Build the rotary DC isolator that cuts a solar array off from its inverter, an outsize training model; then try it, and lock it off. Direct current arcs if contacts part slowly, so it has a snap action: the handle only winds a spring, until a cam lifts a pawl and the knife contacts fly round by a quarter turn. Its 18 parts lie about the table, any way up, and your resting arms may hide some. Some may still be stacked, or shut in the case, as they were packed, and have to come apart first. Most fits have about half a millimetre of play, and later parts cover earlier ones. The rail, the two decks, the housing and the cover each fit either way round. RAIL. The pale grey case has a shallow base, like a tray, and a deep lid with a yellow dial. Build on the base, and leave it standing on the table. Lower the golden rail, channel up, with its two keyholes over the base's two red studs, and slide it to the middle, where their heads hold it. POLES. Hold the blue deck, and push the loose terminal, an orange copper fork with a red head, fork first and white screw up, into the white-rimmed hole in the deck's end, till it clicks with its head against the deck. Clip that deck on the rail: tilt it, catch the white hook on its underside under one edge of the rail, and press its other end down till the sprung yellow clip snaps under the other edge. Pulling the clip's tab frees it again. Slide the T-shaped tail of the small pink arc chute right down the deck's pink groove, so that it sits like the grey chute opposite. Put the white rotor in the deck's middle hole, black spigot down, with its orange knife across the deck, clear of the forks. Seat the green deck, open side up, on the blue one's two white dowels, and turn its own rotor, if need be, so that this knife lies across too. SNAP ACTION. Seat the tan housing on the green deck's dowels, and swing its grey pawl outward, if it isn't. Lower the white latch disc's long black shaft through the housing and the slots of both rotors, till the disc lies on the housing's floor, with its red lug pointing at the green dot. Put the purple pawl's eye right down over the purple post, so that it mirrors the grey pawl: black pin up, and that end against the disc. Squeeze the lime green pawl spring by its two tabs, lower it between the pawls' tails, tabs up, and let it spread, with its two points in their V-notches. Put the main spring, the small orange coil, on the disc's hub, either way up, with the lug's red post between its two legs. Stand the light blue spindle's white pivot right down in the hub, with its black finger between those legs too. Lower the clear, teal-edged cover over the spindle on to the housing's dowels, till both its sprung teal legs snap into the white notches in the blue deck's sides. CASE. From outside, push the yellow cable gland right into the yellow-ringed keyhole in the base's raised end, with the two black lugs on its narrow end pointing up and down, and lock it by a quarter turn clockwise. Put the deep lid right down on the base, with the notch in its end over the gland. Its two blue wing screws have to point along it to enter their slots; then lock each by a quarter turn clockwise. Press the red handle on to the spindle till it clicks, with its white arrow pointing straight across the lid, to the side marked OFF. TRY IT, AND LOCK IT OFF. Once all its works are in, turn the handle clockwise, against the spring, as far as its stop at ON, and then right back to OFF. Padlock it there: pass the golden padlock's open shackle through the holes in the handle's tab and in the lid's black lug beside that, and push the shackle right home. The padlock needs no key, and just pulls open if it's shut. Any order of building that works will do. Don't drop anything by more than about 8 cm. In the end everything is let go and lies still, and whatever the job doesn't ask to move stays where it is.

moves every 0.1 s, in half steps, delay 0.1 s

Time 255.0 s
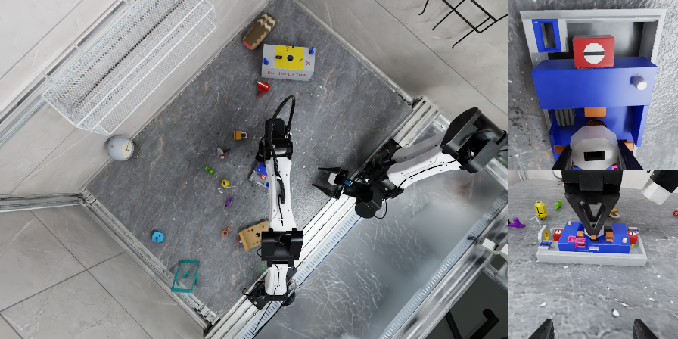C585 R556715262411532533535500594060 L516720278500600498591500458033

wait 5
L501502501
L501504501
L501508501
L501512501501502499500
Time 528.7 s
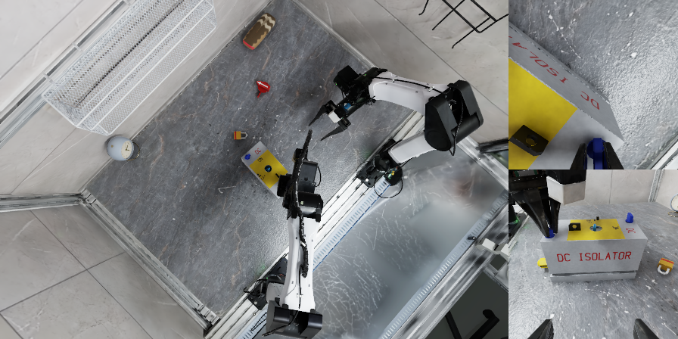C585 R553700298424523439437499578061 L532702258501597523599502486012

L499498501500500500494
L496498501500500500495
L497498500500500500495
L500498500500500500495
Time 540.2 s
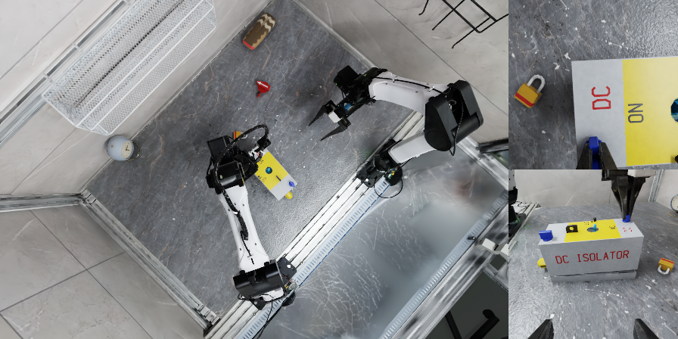C585 R553700298424523439437499578061 L496702277528591530564505423007

L499496499
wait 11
L494496506503478500500
L487494512507456502500
L487494512506438500500
L485494514504428499500
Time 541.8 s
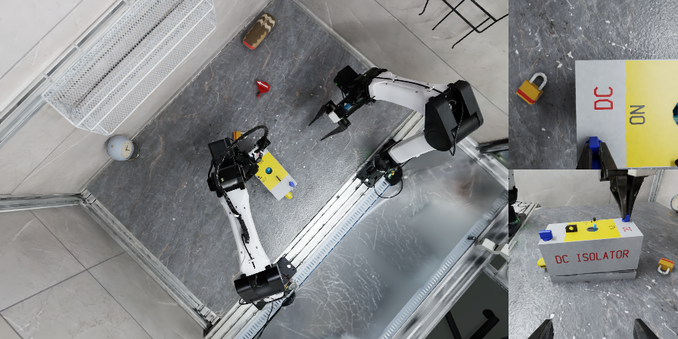C585 R553700298424523439437499578061 L496701276526591533570506429007

L488496517506424497500
L488496517507422496500
L487496515507420496500
L487498515507420496500
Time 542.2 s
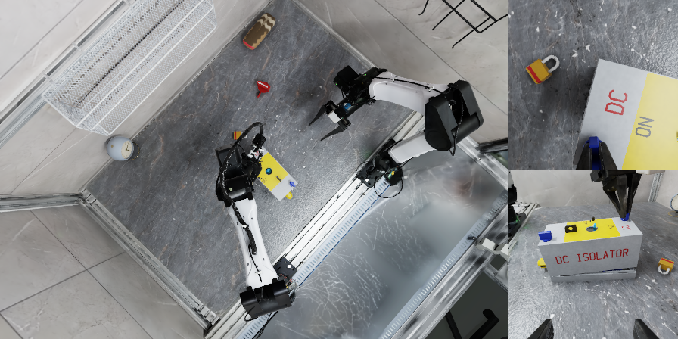C585 R553700298424523439437499578061 L496701276514590540588507453007

L485498514507418496500
L484498512506418497500
L484500509506418497500
L484500507506418497500
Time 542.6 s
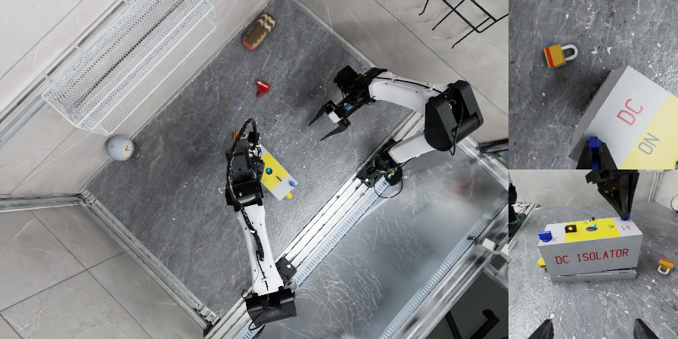C585 R553700298424523439437499578061 L496701276501590544598506484007

L486500505509418497500
L489500503509418497500
L489500500509420497500
L489502500506420497500
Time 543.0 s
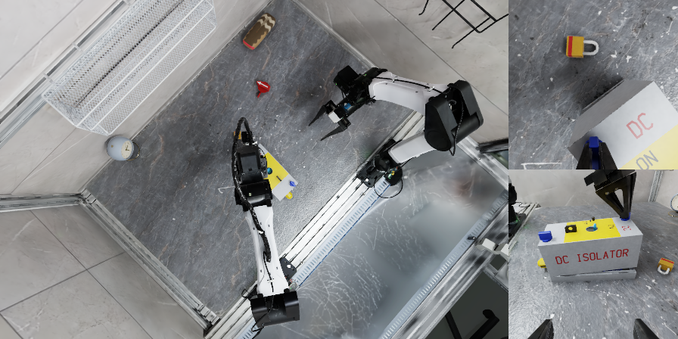C585 R553700298424523439437499578061 L496701276488589543598505516007

L490504498506420497500
L490504498506420497500
L494506503504426496500
L497508508504432493500
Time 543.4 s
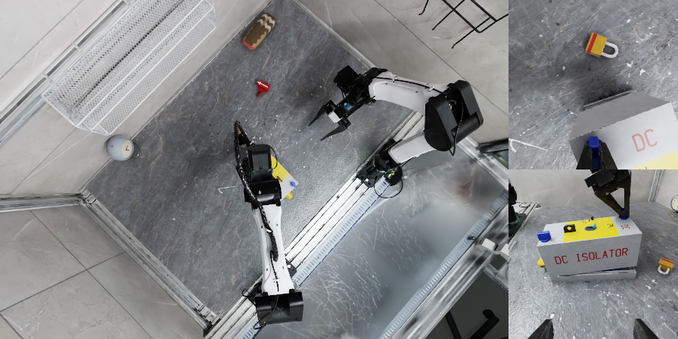C585 R553700298424523439437499578061 L496700276475588540589504546007

L493514510503446492500
L488516511503460492500
L488520511500472492500
L490522512500478492500
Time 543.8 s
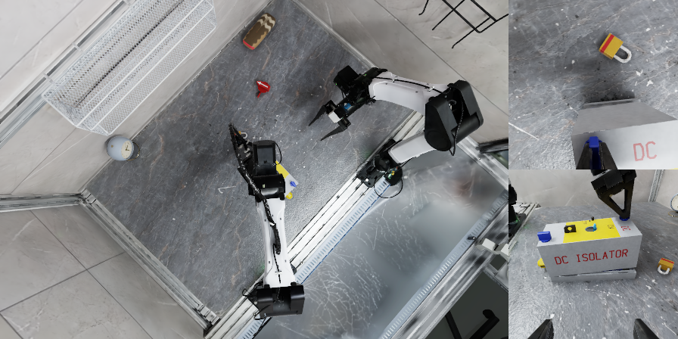C585 R553700298424523439437499578061 L496701276470589535579503562007

L490526512497484491500
L490528512497486491500
L490526512499486493500
L493524513499486493500
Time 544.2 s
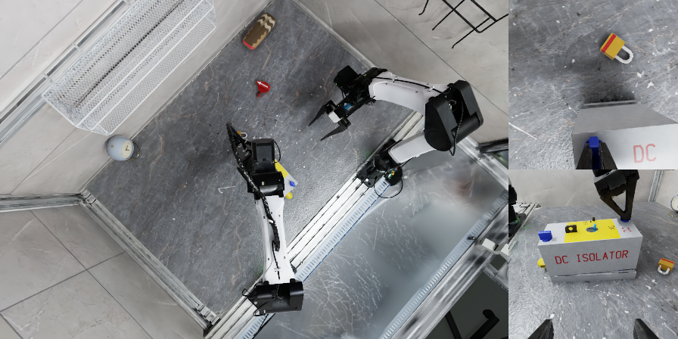C585 R553700298424523439437499578061 L496702276471590533577502563007

L493524513500488494500
L493524513500488494500
L491526511500486494500
L491526511500488494500
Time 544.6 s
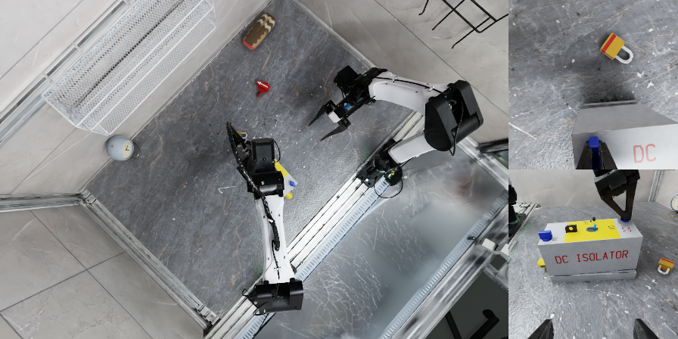C585 R553700298424523439437499578061 L495702277471590533577502564007

L493524510500488494500
L494516503499492499500
L500506500
L500506500
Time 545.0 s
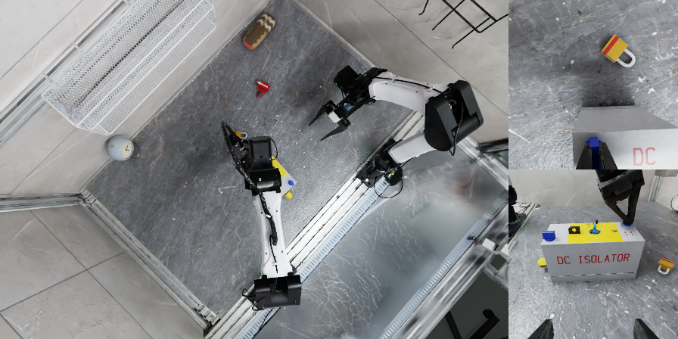C585 R553700298424523439437499578061 L495704278472590532574499567007

L500506500
L500506500
L500506500
L500506500
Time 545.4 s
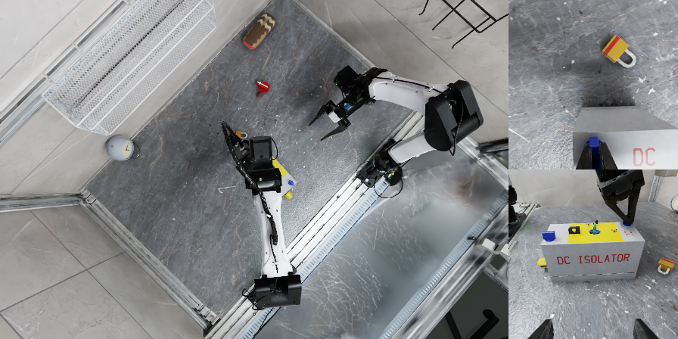C585 R553700298424523439437499578061 L495704278471590532574500567007

L500506500
L500504500
L500504500
L499504499
L504504504499524499500
L510504510501548499500
L511504509500566497500
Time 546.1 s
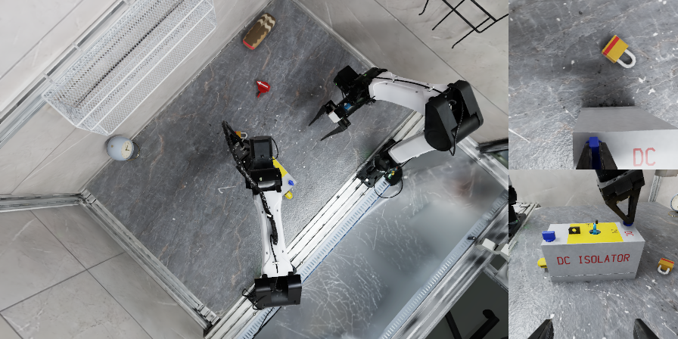C585 R553700298424523439437499578061 L495704278472590532576500566007

L514504506500576497500
L516504502500580497500
L516506499501582499500
L517506498501584499500
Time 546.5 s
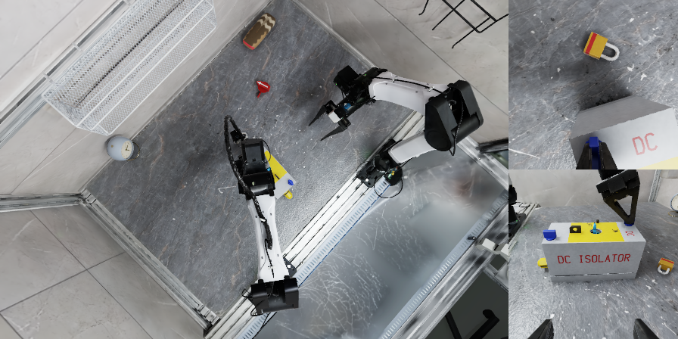C585 R553700298424523439437499578061 L494704279483591538591500541007

L517506495501584499500
L516506493500582500500
L516508491500582500500
L516508488500582500500
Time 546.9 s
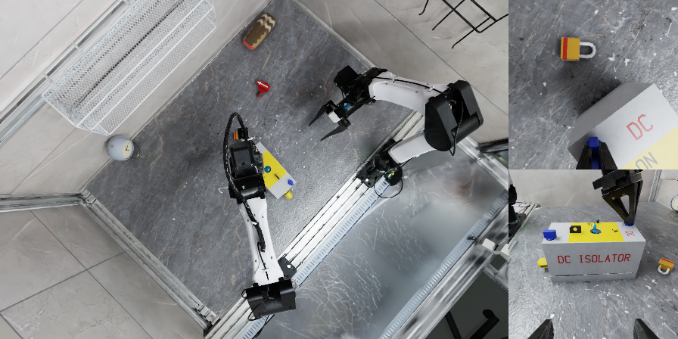C585 R553700298424523439437499578061 L495704279498591542600499507007

L516508488499582499500
L516508485497582500500
L515508483496582498500
L515508481496580498500
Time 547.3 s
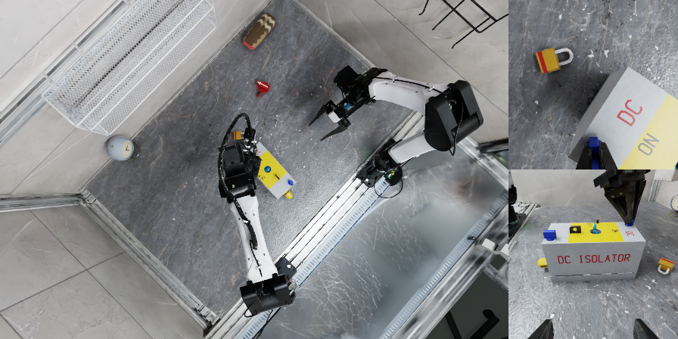C585 R553700298424523439437499578061 L495704279513590541596499473007

L515508478496580498500
L512508481497578500500
L509508483499574501500
L506506489500564503500
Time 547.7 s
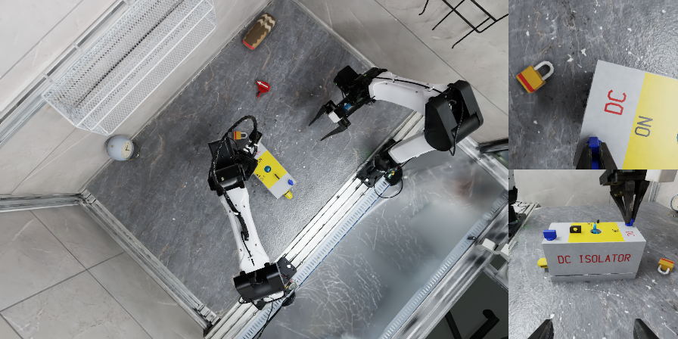C585 R553700298424523439437499578061 L495704279526590534581498442007

L503506494503552503500
L503506494503536503500
L503506494503524503500
L502506496501516504500
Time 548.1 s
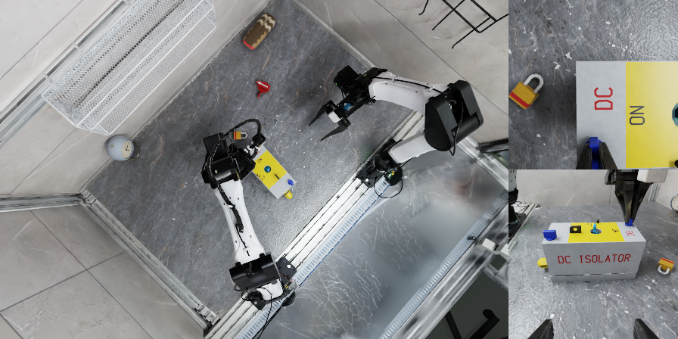C585 R553700298424523439437499578061 L495704278533590528567498426007

L502506496500512503500
L502506496500510503500
L502506496500510503500
L500506497500508503500
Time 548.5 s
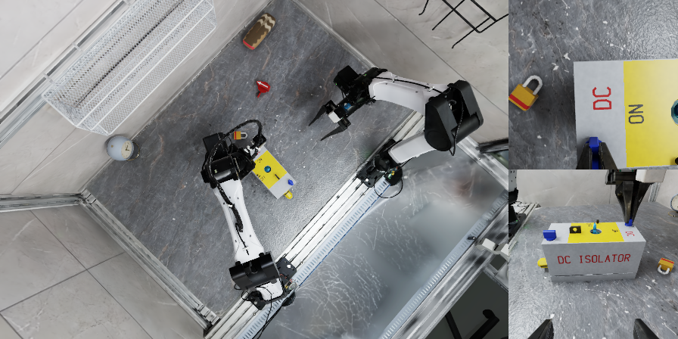C585 R553700298424523439437499578061 L495704278533590527566499425007

L499506496500508503500
L499506496501508501500
L500506497500508503500
L502506496500508503500
L502506496500508503500
L499506496500506503500
R490514518502506479476 L499506496501506501522
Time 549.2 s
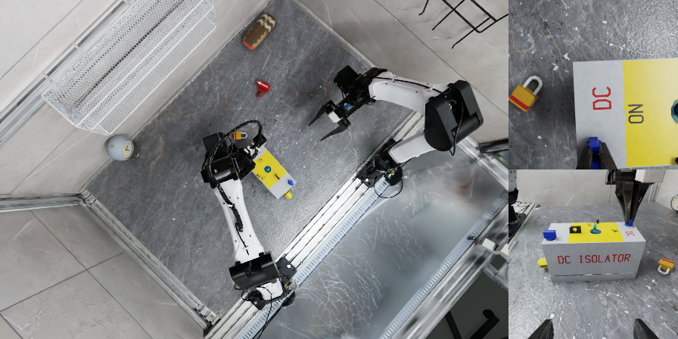C585 R553700298424523439437499578061 L495704278533590527565499424007

R479528533503512456476 L499506496500506503522
R463532560505522432487 L502490487496502498514
R500500500500500500500 L500500500500500500500
R500500500500500500500 L500500500500500500500
